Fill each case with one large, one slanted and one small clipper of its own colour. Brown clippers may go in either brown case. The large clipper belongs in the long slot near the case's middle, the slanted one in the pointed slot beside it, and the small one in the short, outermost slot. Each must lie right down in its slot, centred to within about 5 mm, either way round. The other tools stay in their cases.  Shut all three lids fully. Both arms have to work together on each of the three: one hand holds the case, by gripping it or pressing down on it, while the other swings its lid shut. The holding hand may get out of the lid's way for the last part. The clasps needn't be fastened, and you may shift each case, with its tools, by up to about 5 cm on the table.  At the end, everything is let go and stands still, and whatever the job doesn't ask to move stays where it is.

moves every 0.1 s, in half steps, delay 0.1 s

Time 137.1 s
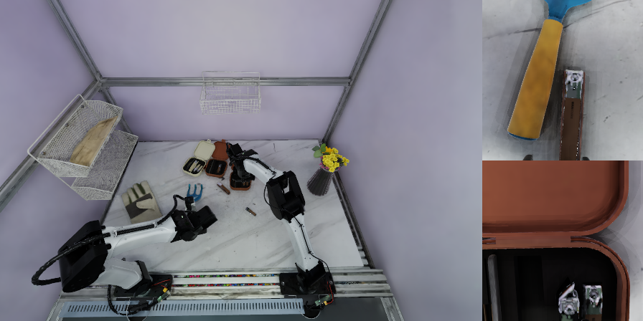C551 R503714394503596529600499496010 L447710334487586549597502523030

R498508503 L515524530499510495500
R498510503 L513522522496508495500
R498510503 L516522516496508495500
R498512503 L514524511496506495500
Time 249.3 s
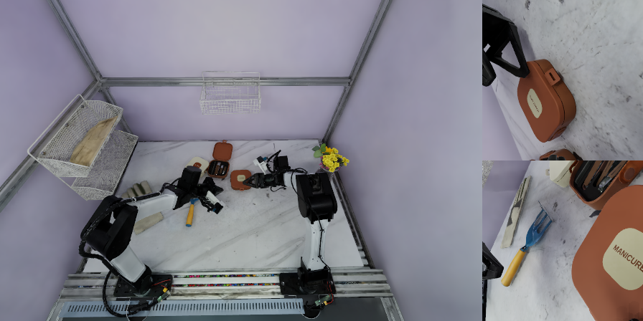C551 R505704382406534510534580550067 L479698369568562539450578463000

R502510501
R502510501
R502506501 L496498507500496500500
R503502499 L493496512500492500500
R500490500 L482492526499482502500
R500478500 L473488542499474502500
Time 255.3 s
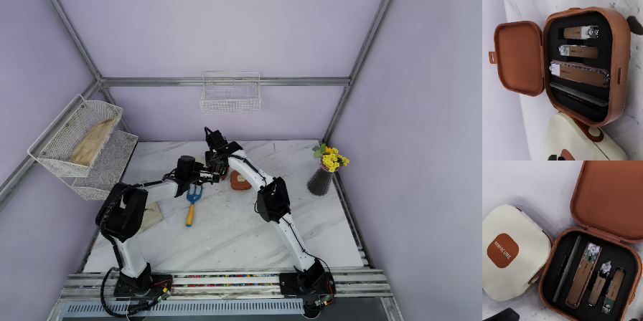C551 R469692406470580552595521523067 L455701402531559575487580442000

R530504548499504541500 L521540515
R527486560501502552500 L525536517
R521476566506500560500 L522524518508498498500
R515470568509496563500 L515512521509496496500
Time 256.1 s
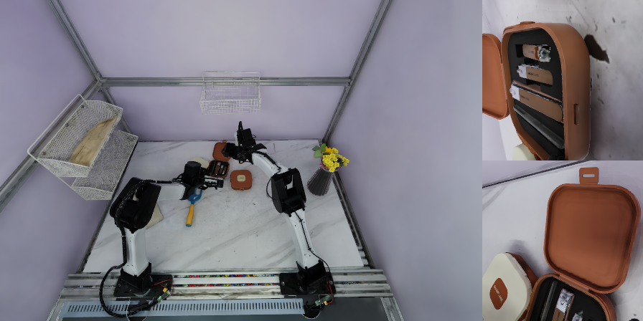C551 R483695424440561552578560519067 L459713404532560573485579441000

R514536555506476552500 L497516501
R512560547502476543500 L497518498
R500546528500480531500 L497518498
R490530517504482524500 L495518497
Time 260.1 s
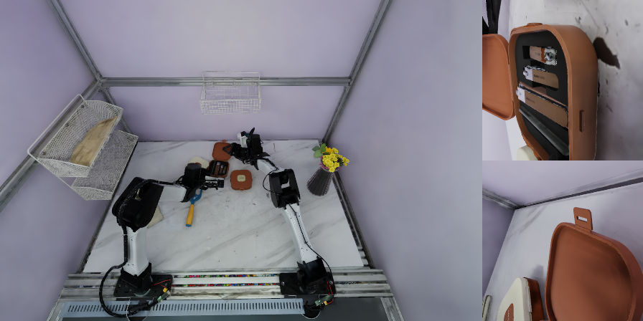C551 R480707436416531544548581534067 L459713405531556577488583445000

R496476502504500498500 L495514490492500502500
R491454499509496501500 L495514490492500502500
R487434495513492501500 L497514489492500502500
R483416478513488501500 L498514487493500503500
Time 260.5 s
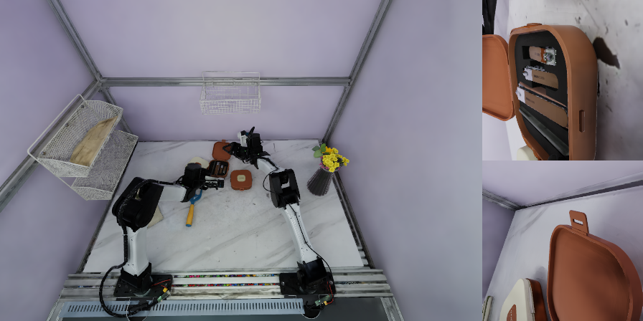C551 R480706436416531544548581534067 L459713405531556577488583445000

R478400463514484499500 L497514489493500503500
R475388441512484496500 L495514490493500503500
R470380421509484493500 L495514490492500502500
R465396402507488492500 L495514490492500502500
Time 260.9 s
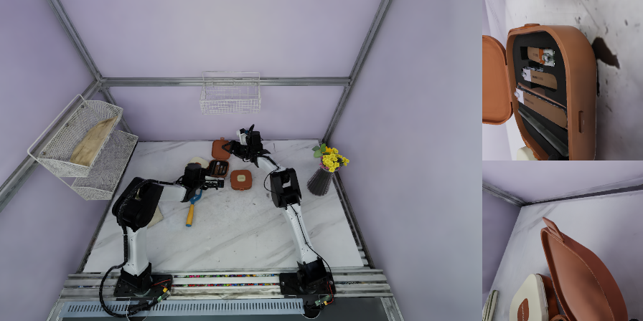C551 R479700433415532541548580536067 L459713405531556577488583445000

R465420395504492489500 L497514489493500503500
R475450425503496490500 L497514489493500503500
R481470438505498491500 L497512489493500503500
R489488444503502490500 L496512491493500503500
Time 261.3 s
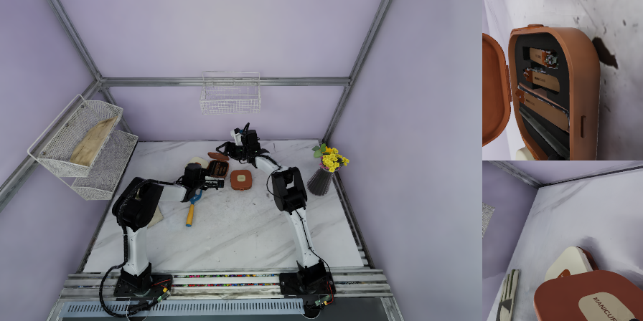C551 R473690419414535536548578539067 L459713404531556577488582445000

R502494457502506489500 L496512491493500503500
R501480468507504492500 L496512491493500503500
R500470477510504495500 L496510491493500503500
R503466483512504496500 L498500496497500501500
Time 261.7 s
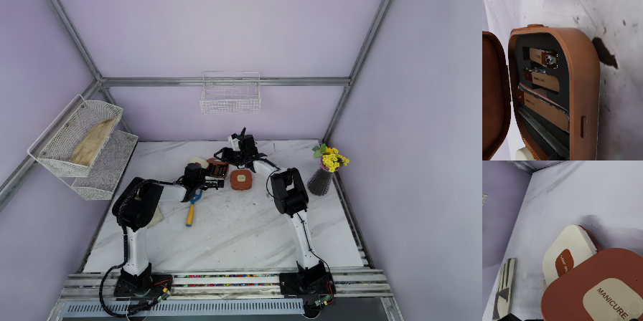C551 R472694413415540535552578536067 L459713404531556577488582445000

R504466489511504497500 L499490502500500500500
R503466495511502497500 L499488502
R505468496510502499500 L501482505503500499500
R505466496510502499500 L505476508505500499500
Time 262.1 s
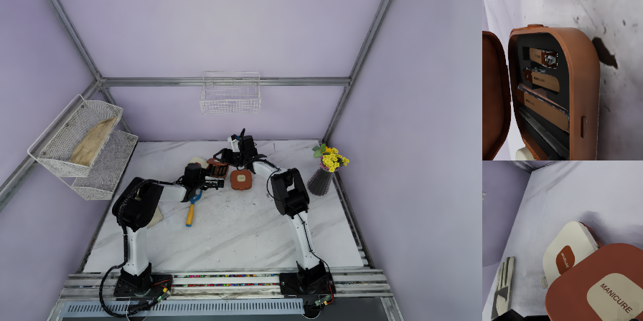C551 R471693411416541536552577536067 L459713404531556577488582445000

R505468496510502499500 L505470510508500498500
R504468498510502499500 L504466512509500496500
R503476499507500500500 L504460516512500496500
R500492500 L504460516512500496500
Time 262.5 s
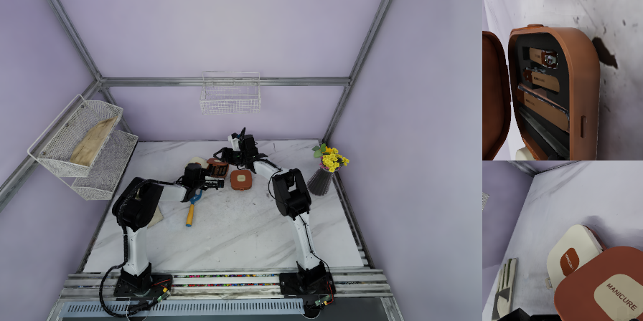C551 R472689411416540538553576538067 L459713404531556577488582445000

R501506498 L506456517512500496500
R501510498 L508454519514500497500
R501510498 L508454519514500497500
R500508500 L508454519514500497500
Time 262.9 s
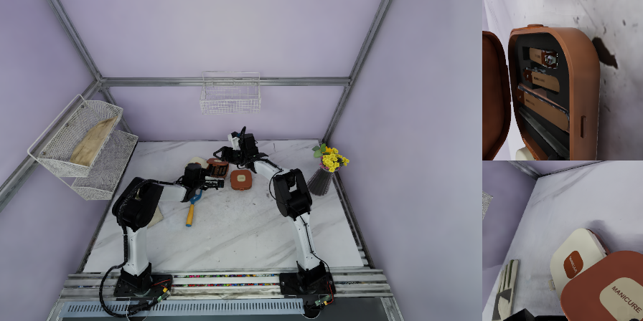C551 R472688411416539538553575540067 L459713404531556577488582445000

R500508500 L505454519515500495500
R500508500 L505454519515500495500
R500508500 L505454519512500496500
R500508500 L506456517512500496500
R500508500 L506458517512500496500
R500508500 L507458516512500496500
R500506500 L507458516512500496500
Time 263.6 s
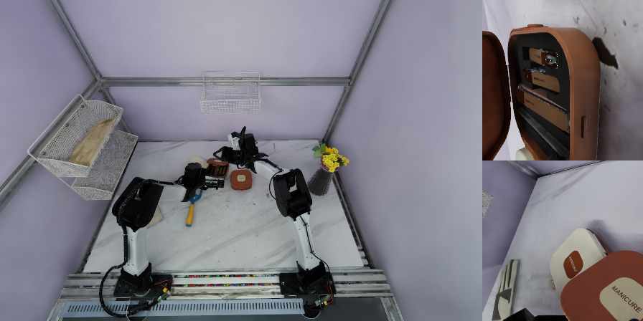C551 R472688411416539538553575540067 L459713404531556576488582444000

R500506500 L505460515512500496500
R500506500 L504460516512500496500
R500506500 L505462515512500496500
R500506500 L508462514512500496500
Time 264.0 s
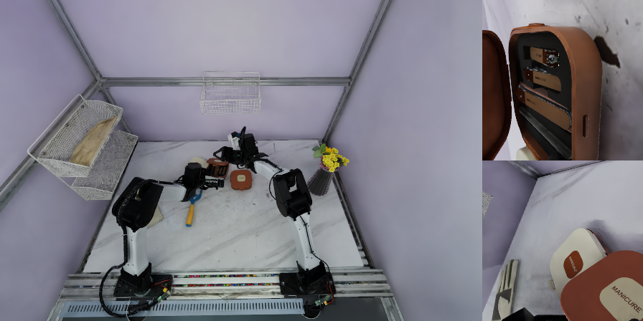C551 R472688411416539538553575540067 L459712405531556577488582444000

R500506500 L507470511509500496500
R500506500 L504478509509500496500
R500506500 L503488507507500497500
R500504500 L502494504
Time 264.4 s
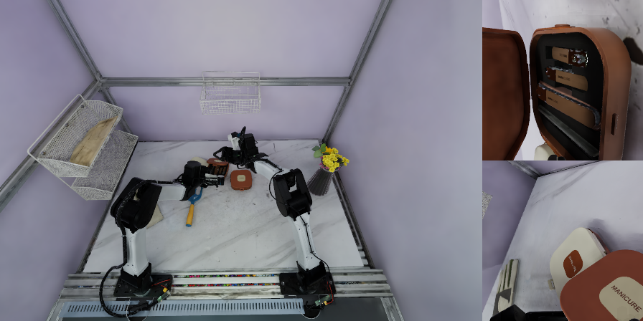C551 R472688411416539538553575539067 L460708406531553579489584448000

R500504500
R500504500
L499504497
L499506497
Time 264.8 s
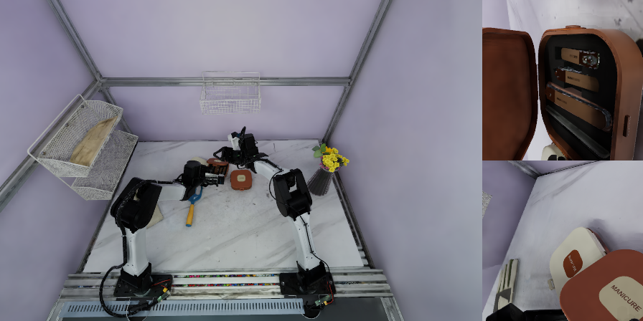C551 R472688411416539538553575539067 L460707407532551580490586449000

L499506497
L499508497
L499506497
L499508497
L498494496500500500500
L497482493503500499500
R499500497 L493470484504500498500
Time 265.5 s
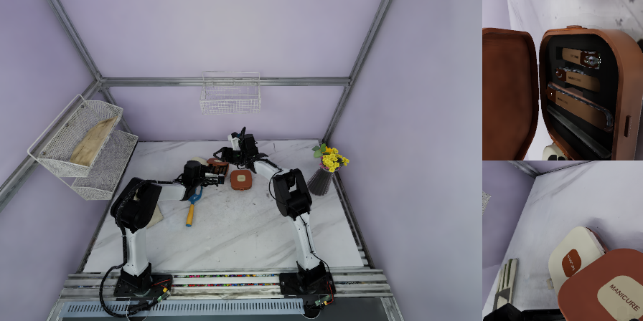C551 R472689411416540538553575539067 L460707407532551580490586449000

R499502497 L490462473505500499500
R497510486499502497500 L484458460507500497500
R494520478498502496500 L480460451507500497500
R489536463497504493500 L477462442
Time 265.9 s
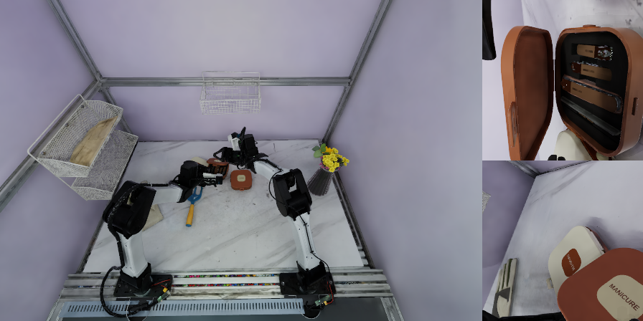C551 R472690410417540537554575538067 L458701403533548582491587452000

R485534459501506491500 L475464436
R489510472505506496500 L485476456
R492494481508508498500 L484494457
R495480492512508500500 L483514455491500504500
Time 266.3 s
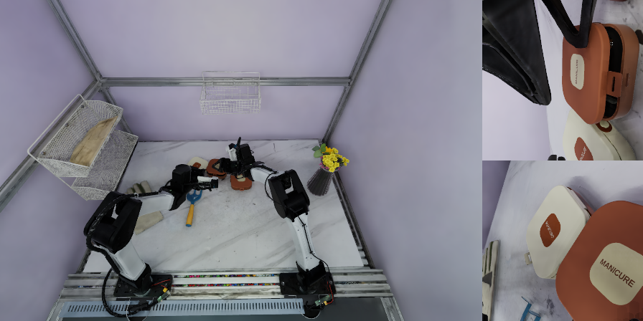C551 R470702403419548534558574533067 L455693395533544583493589456000

R500480496512508500500 L480524451488500504500
R497480493512506500500 L484520457488500504500
R496482495512506500500 L486522466488500504500
R497488493507506500500 L487532467487500506500
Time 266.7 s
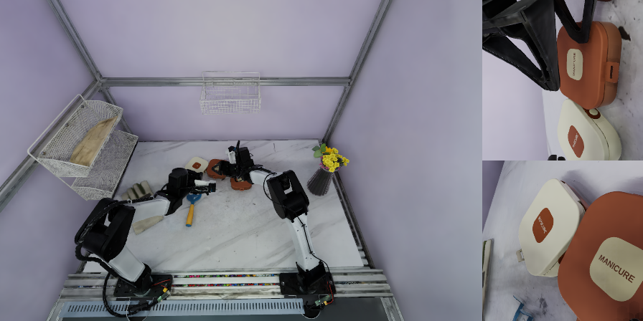C551 R470705402420548536559573534067 L453692389533545583492589455000

R498490492505504499500 L489536472487500506500
R501496491 L492532479488500504500
R501502491 L493526484491500504500
R502508489 L493522484491500504500
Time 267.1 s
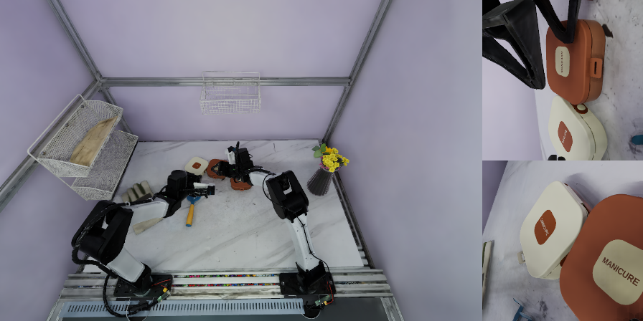C551 R469705402420547537559573536067 L452695387533548581491587452000

R502508489 L495522485491500504500
R502512489 L495520485491500504500
R502514489498504496500 L497518486492500502500
R502514489498504496500 L496518488493500503500
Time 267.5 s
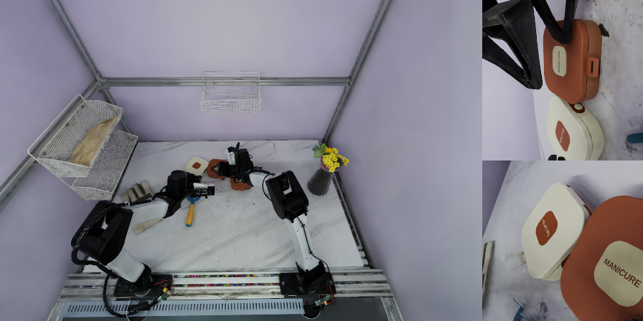C551 R469705401420546538558572537067 L452695386533549581491587451000

R502514489496504495500 L496518488493500503500
R504514489496504495500 L496516491493500503500
R504514489496504495500 L497512493
R504514489496504495500 L498506496
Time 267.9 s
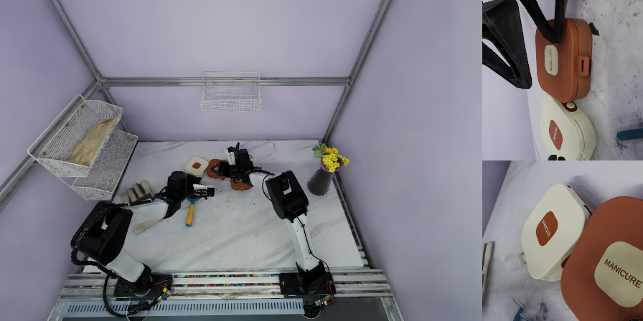C551 R469705401420545539558572537067 L452697385532551580490585449000

R503514488496504495500
R503512488494502494500
R504514489493502496500
R505514491493500496500
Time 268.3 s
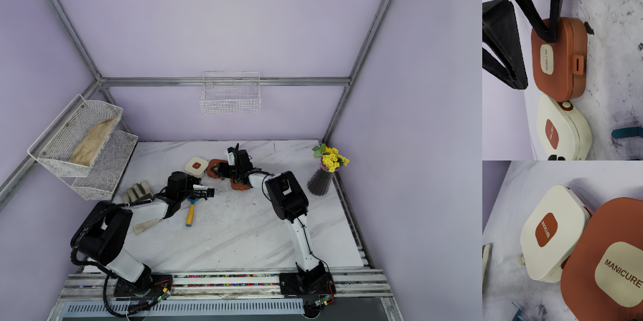C551 R468705401421545541560571537067 L451697384532552579489585448000

R505512491492500498500
R504512493492500498500
R504512493492500498500
R503512495494500499500
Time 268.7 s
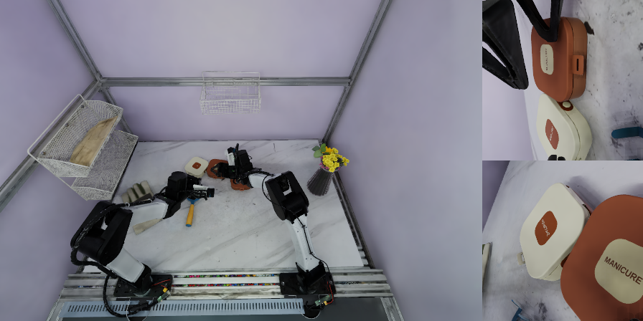C551 R469705401421546540560571537067 L451697384532552579489585448000

R503512495
R502510497
R502508497497500498482 L499492497500500500540
R502504497497500498482 L499486495500500500540
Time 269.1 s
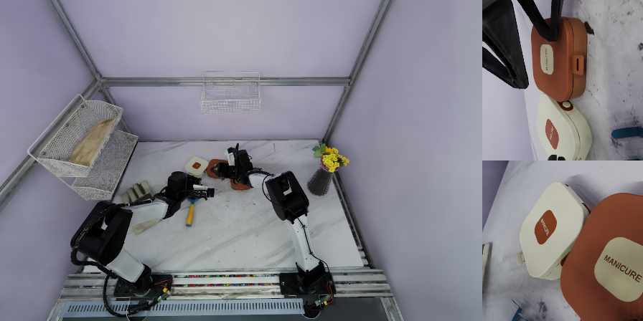C551 R469706400421547540560571536064 L451697384532552579489585448007

R501488498498500499490 L498480492500500500535
R498466503 L496480491500500500512
R505446503 L496484488497500501506
R512428503506502501500 L496488488
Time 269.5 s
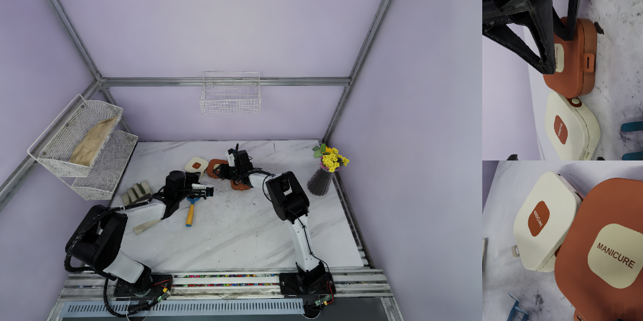C551 R470707399422550538562572532050 L451693384532550580490586450049

R531410502511508502500 L496496491
R548392505519512504500 L499504495
R535384519526510506500 L499508497
R546378532534514509500 L501508498
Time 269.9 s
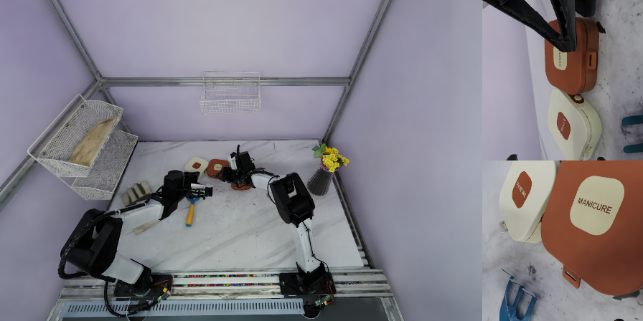C551 R475707392426559533567571523050 L450691382532551580490586449050

R558386532537518508500 L500506500
R567398524536520505500 L500504500
R572398527538522506500
R573396530541524506500
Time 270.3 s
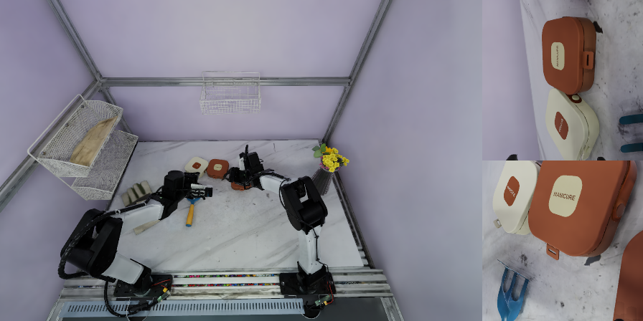C551 R486703388432562539571568517050 L450692382532552579490585449050

R576400529544524505500
R551400540544518508500
R551402542544518508500
R556404543545520506500
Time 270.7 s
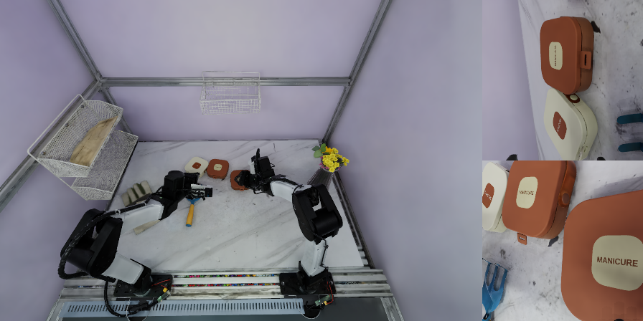C551 R498702384439564546576565510050 L450692382532552579489585448050

R573408534545524503500
R554404542545520506500
R551404547546518504500
R546408548546518504500
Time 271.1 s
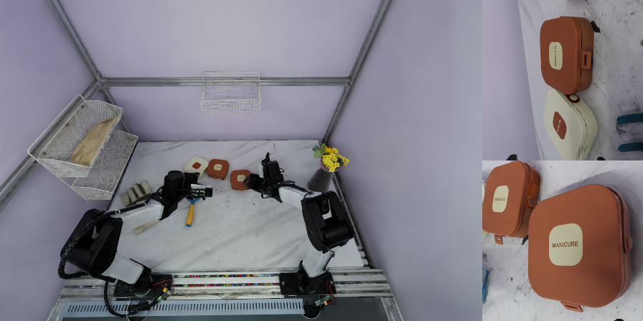C551 R509703381446566553579562504050 L450692382532552579489585448050

R549412543545518503500
R543412545543516502500
R526408550544512505500
R520408552544510505500
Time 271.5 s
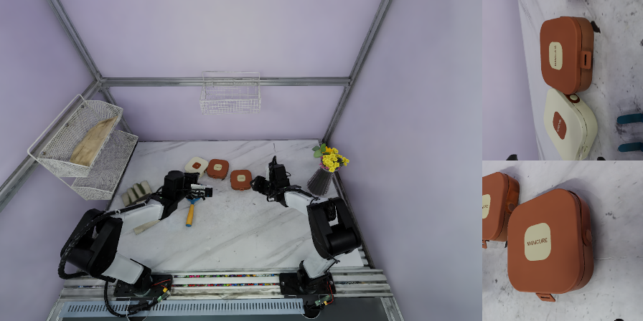C551 R517703378452566557580560499050 L450692382532552579489585448050

R519412551543508507500
R519412551541508506500
R518410552541508506500
R516410551544508505500
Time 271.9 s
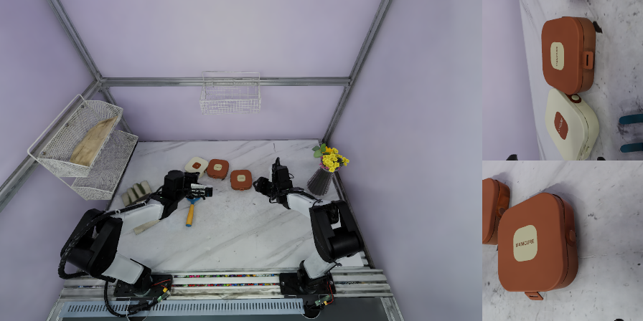C551 R520704378454566559581559496050 L450692382532552579490585449050

R514412550542508504500
R514414550542508504500
R514410555541506506500
R509410555541506506500
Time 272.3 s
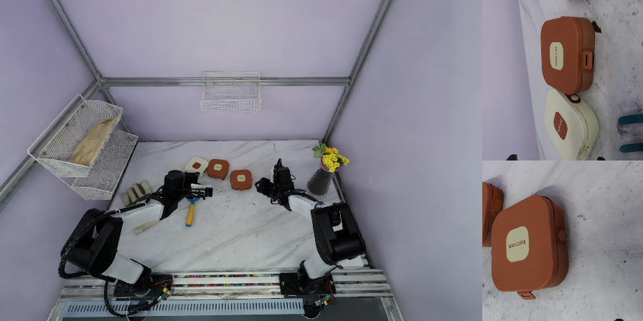C551 R522704377457567561581558495050 L450692382532552579489585448050

R505410554541504506500
R499410553541502506500
R499410553541502506500
R498410555541502506500
R498410555541502506500
